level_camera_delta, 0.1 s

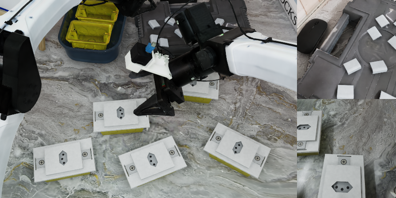R -19 618 410, -83 54 -12, -13 2 99, 89. L 0 589 656, 66 65 38, 50 -1 -86, 39. Camera 746, 1 84 54, 100 -1 0

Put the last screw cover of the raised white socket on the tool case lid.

R500500500500500500501 L501501501500500500501
